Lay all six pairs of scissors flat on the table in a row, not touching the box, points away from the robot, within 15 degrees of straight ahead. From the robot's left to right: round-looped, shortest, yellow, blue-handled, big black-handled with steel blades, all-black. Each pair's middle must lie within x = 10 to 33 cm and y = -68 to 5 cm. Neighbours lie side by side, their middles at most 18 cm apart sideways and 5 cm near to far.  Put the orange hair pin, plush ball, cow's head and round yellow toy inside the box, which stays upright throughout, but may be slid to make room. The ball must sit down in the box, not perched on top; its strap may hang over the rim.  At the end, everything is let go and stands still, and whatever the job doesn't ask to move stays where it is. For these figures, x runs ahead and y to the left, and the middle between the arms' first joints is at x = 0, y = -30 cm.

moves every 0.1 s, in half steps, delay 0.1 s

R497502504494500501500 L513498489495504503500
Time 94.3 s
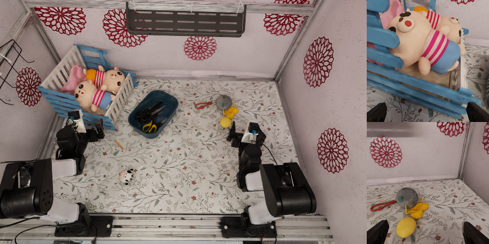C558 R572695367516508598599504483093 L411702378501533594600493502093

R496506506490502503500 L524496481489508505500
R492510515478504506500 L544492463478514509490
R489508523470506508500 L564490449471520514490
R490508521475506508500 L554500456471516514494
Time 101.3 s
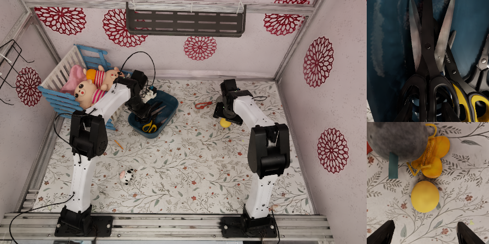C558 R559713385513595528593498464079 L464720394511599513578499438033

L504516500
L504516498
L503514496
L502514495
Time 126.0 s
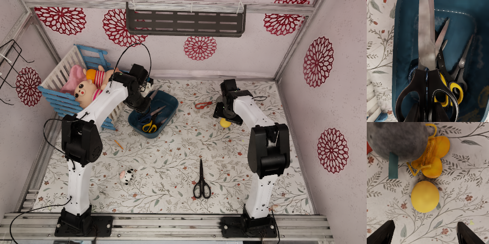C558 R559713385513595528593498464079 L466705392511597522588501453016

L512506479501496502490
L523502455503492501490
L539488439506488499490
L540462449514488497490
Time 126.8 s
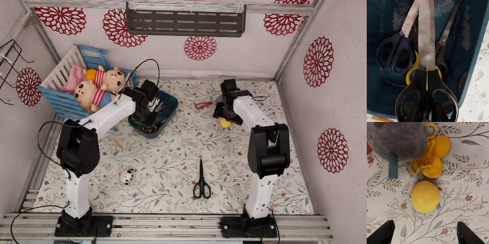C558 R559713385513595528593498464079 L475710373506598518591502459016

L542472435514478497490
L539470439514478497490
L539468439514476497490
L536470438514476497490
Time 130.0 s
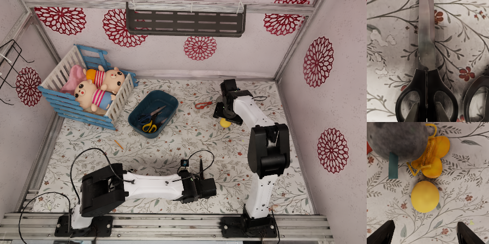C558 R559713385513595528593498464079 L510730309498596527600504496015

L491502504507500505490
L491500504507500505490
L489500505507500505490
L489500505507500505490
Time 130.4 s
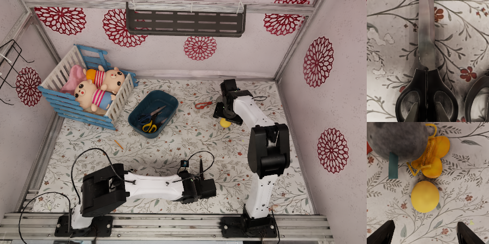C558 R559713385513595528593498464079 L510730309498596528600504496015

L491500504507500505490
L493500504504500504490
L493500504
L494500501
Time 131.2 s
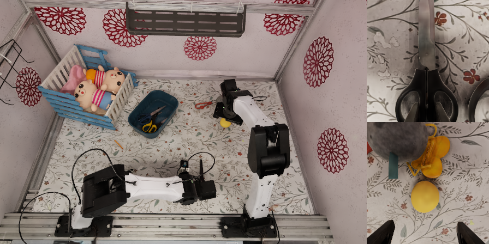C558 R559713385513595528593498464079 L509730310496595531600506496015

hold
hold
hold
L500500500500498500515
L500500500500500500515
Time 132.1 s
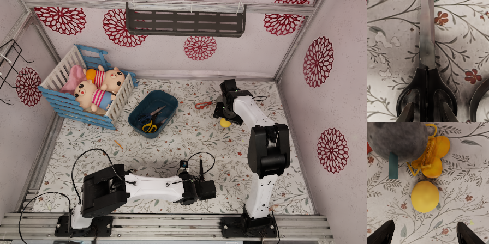C558 R559713385513595528593498464079 L509730310495595531600506496029

L504478500501500493500
L505456502502500486500
L505428506505500478500
L506402513506500468500
L498406537503508474500
L484428559499516485500
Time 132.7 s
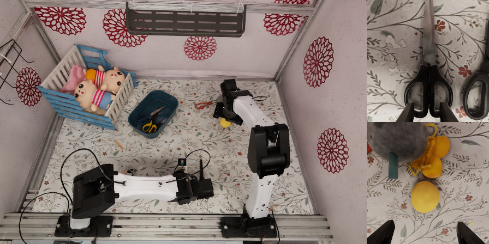C558 R559713385513595528593498464079 L508720311504594533600497496029

L471454577496522496500
L465470573494528501500
L468468567492534502500
L472462565493538499500
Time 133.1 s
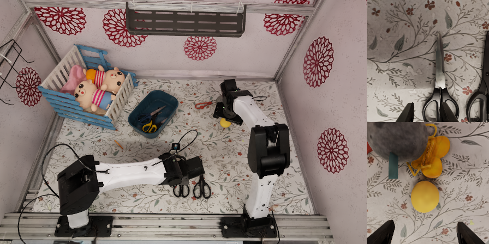C558 R559713385513595528593498464079 L501716324503595531600500490029

L484466548494532496500
L484462548494532496500
L484460553494534496500
L481454565496534496500
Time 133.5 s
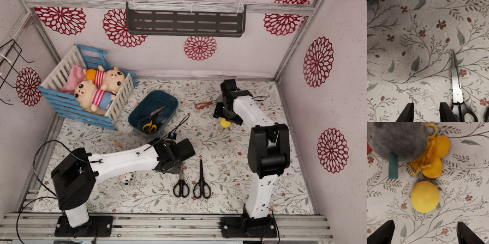C558 R559713385513595528593498464079 L495715333502597526598504479029

L488454557498528492500
L490456556496530493500
L488460557496532496500
L485458570496534496500
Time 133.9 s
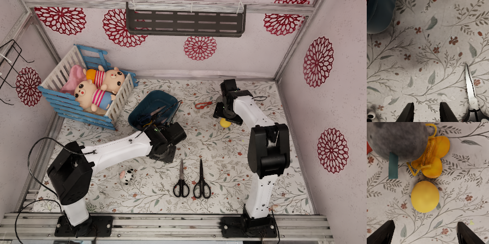C558 R559713385513595528593498464079 L490711343503597523595504470029

L486470558496528496500
L484482554495530498500
L481484556493534499500
L480480572495534498500
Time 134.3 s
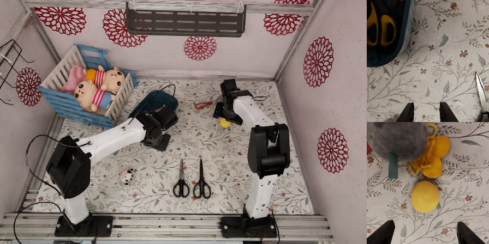C558 R559713385513595528593498464079 L484709352503598520592505460029

L485478561496528497500
L484482559496530497500
L483484560495532498500
L478486573495534498500
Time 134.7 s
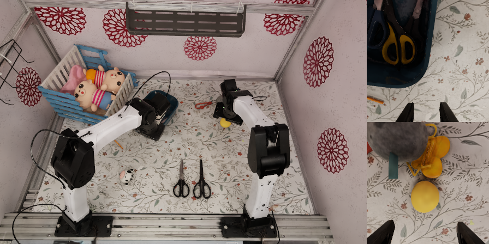C558 R559713385513595528593498464079 L479707362502599517587506451029

L481488561496528497500
L479488557496528497500
L480488559495532498500
L476488574496534497500
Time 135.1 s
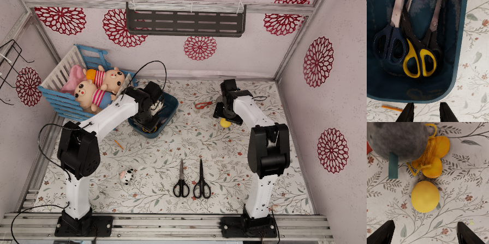C558 R559713385513595528593498464079 L473707373501599514581507442029

L482492558496528497500
L479500548495526498500
L485500543495526498500
L488500548498526496500
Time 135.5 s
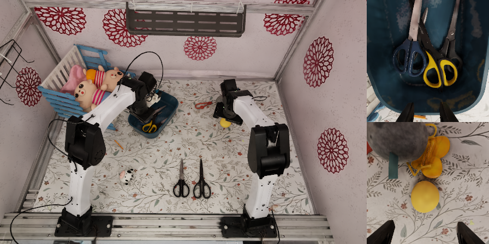C558 R559713385513595528593498464079 L468708382499599512575508434029

L489502541498524496500
L490500529497518495500
L498500523499516494500
L503502521499514494500
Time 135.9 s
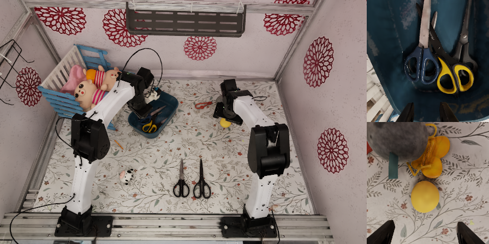C558 R559713385513595528593498464079 L464710387498599510570509429029

L505502520501512493500
L504504522501512493500
L503504521500510491500
L504502522500510491500
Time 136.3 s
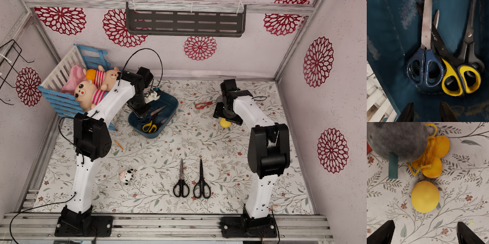C558 R559713385513595528593498464079 L463712389497600508567508426029

L503502521502508490500
L506498517502508490500
L508494512502506490500
L512494510502504490500
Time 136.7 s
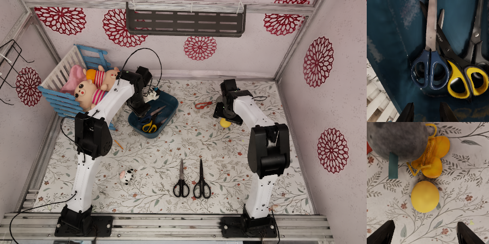C558 R559713385513595528593498464079 L462713390497600508565508425029

L513494509502504490500
L514494511502504490500
L514492511504504489500
L511494508503502492500
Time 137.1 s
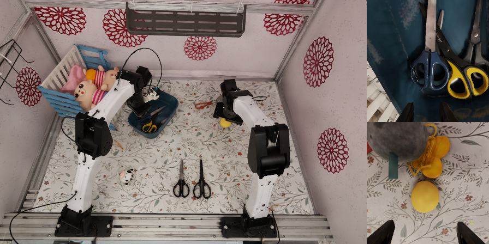C558 R559713385513595528593498464079 L463713391498600508565507424029

L507496505502502495500
L505496506
L504496507
L503496505
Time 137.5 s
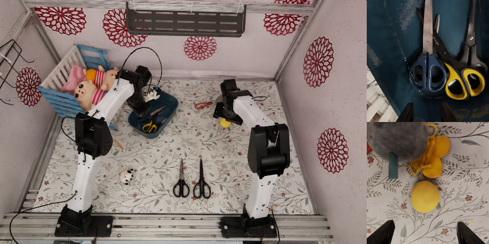C558 R559713385513595528593498464079 L464712391501600508564506423029

L500500504
hold
hold
hold
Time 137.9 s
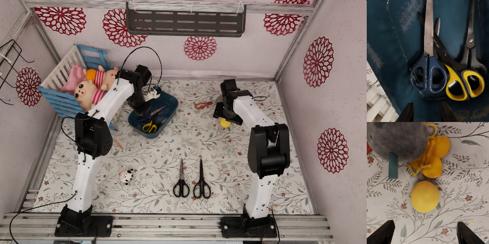C558 R559713385513595528593498464079 L464712391501600509564506424029

hold
L499518498
L499536498
L497554495
L498552496
L501538502
L501518506508500498500
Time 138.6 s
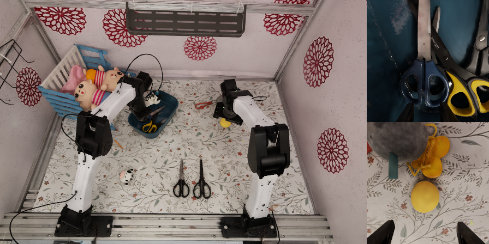C558 R559713385513595528593498464079 L463723390500600505564504423029

L501510506508500498500
L500504504508500498500
L500502504506500499500
L498494501
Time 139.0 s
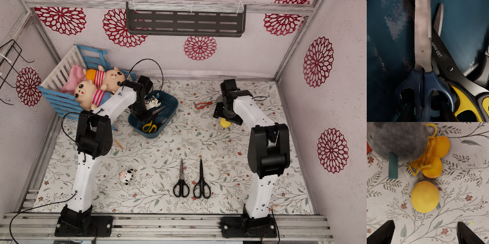C558 R559713385513595528593498464079 L464728391501600507564505423029

L498494501
L496500497
L496504496
L496506496
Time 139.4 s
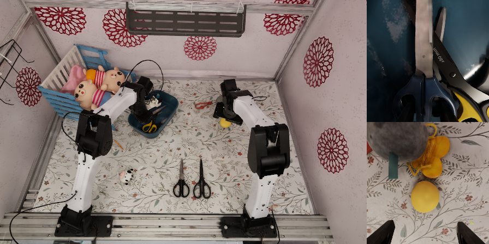C558 R559713385513595528593498464079 L464729391502600508564505424029

L496502496
L495498494
L495496494
L494496492
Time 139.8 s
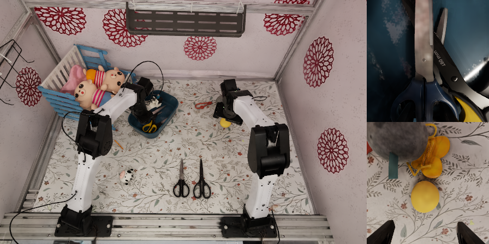C558 R559713385513595528593498464079 L464730392502600509564506424029

L494494492
L494494492
L495492494
L496490496
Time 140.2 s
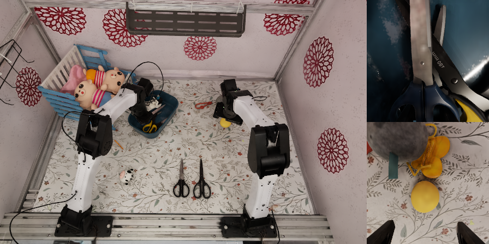C558 R559713385513595528593498464079 L464731391502600508564505423029

L496488497
L499488498
L500488500
L500492500
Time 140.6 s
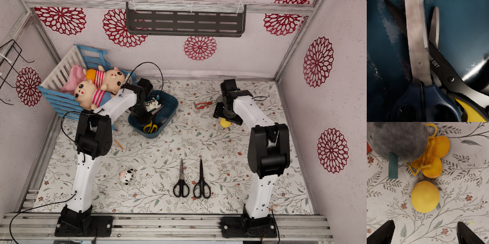C558 R559713385513595528593498464079 L464730391502600508564505423029

L500494500
L500496500
hold
hold
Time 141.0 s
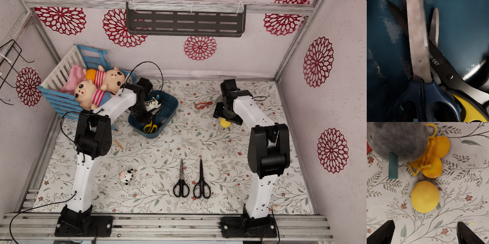C558 R559713385513595528593498464079 L464729390501600508564505423029

hold
hold
L501498502502498499470
L501498502502498499470
L501498502502500499483
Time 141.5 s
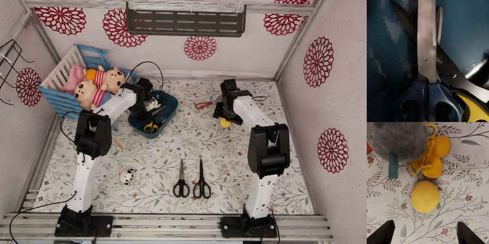C558 R559713385513595528593498464079 L464729391501600509564506423017

L503500501499500498484
L502502499499500498484
L504486503504500498490
L506470504507500496490
L507444505513500494490
L510426506517500494490
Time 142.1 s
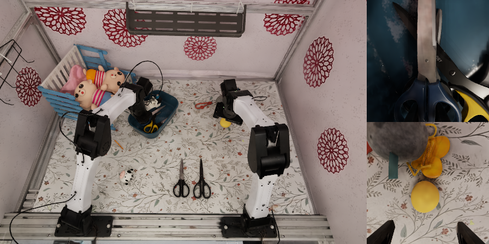C558 R559713385513595528593498464079 L464726391502599510564507424017

L511410508521500492490
L512402505522502491490
L508420503518502491490
L509438500513502494490
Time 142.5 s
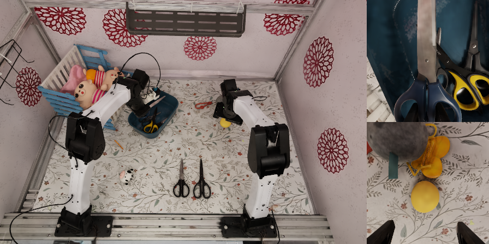C558 R559713385513595528593498464079 L464710392506597522565513425017

L507472501507500496490
L507496501
L507504501
L505504502
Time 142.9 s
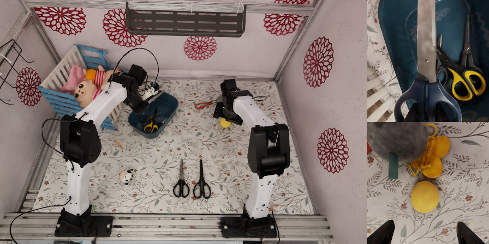C558 R559713385513595528593498464079 L464706392507597525565514425017

L505504502
L505504502
L505504502
L505504502
L505504502
L505504502
L505504502
L504504503
L504504503
L503504501
L501504502
L501504502
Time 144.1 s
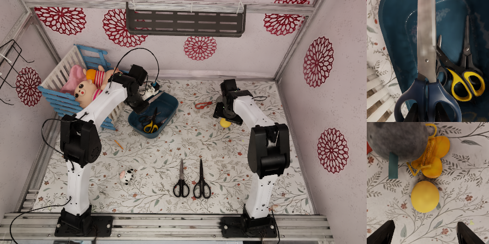C558 R559713385513595528593498464079 L465706392508596526565515425017

L500504500
L500504500
L500504500
L500504500
L500504500
L500504500
L500504500
L500504500
L500504500
L504504485498496501490
L507504470496492502490
L516504441496482500490
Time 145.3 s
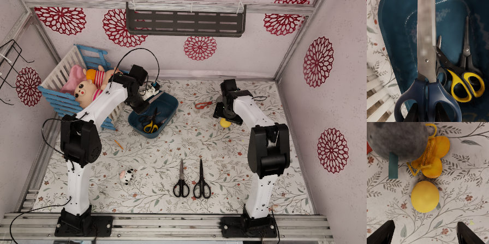C558 R559713385513595528593498464079 L465708391507597524566513426017

L520492423497476499490
L519470426503472496490
L520454432508468494490
L516456434508466494490
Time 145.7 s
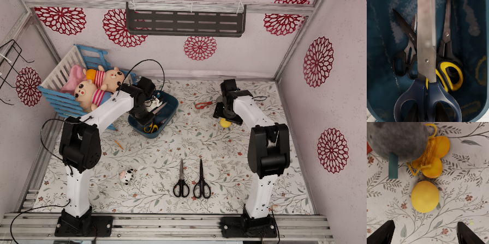C558 R559713385513595528593498464079 L470711378504598518572510432017

L514466424505464497490
L507474445505470497490
L507476443505470497490
L508476438505468497490
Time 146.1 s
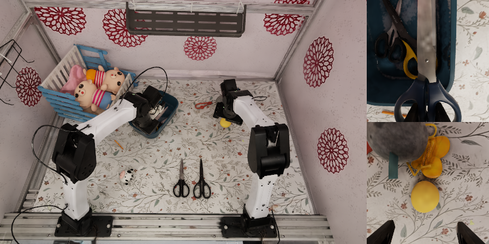C558 R559713385513595528593498464079 L474710367502598518580509441017

L509476424504464498490
L509474442504472498490
L507474441504470498490
L500480433502466499490
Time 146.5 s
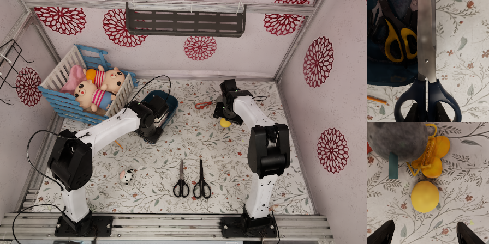C558 R559713385513595528593498464079 L478709357501598518587508451017

L500484418498464501490
L499480436500472500490
L499480436500470500490
L497484430501466502490
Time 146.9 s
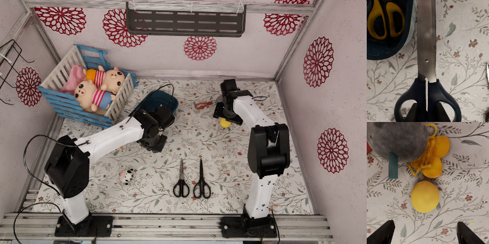C558 R559713385513595528593498464079 L482709347500599516592506462017

L498486414499464503490
L496484433499472503490
L492486435499468503490
L491492431497462504490
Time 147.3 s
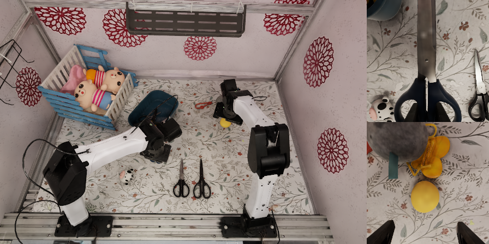C558 R559713385513595528593498464079 L485710336499599515596505473017

L492496421496458504490
L497504412497464504490
L496512415499468503490
L492516421499472503490
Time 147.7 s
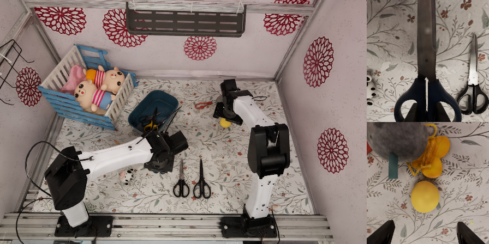C558 R559713385513595528593498464079 L487713324495599511599507488017

L496530437500478500490
L499538452504484498490
L499542462504488498490
L500534473504492498490
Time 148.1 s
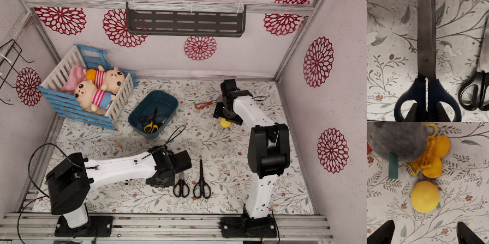C558 R559713385513595528593498464079 L488720314493599510600508494017

L500530482504494498490
L496532488
L492532488
L490530489
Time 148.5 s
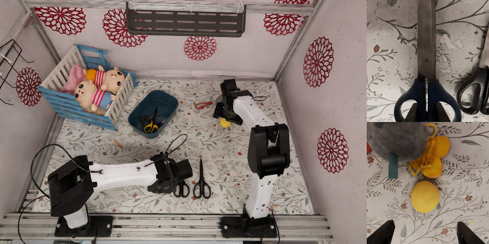C558 R559713385513595528593498464079 L490724311496599511600505496017

L488520493
L485518496
L484518499
L483520497501500506490
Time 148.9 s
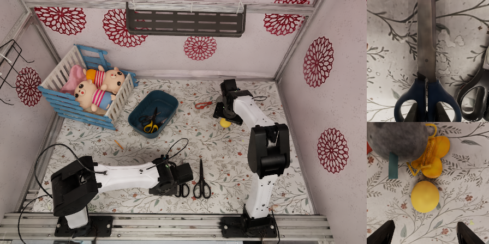C558 R559713385513595528593498464079 L491727311497599512600504497017

L482522495501500506490
L482518495501500506490
L483512497501500506490
L482506500501500506490
